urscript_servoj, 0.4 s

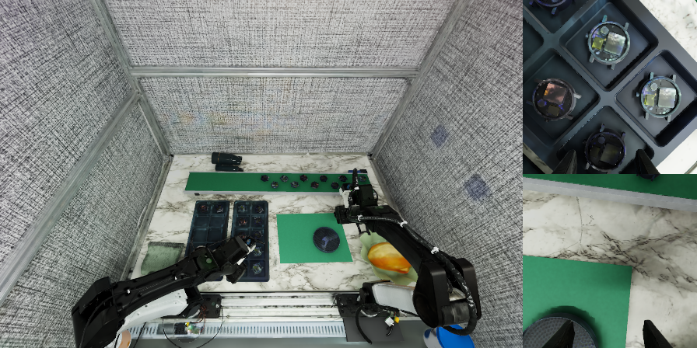R joints 6 73 45 -31 0 1, 311 -270 104, 52 6 -85, 11 -99 0, 52. L joints -55 53 24 -37 -4 -9, 127 145 45, 29 -29 -91, -70 -71 0, 43. Camera -131 69 885, 64 -1 -77, -1 -100 1
servoj([0.1111, 1.2737, 0.7857, -0.5406, -0.0002, 0.0098]) # right
rq_move(112) # right
servoj([-0.9528, 0.9281, 0.4226, -0.6482, -0.0671, -0.1640]) # left
rq_move(138) # left

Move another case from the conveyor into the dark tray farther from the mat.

servoj([0.3189, 1.6427, 1.0829, -0.3638, -0.0591, -0.0705]) # right
servoj([-0.8205, 0.7332, 0.5960, -0.9598, -0.0838, -0.1692]) # left
rq_move(111) # left
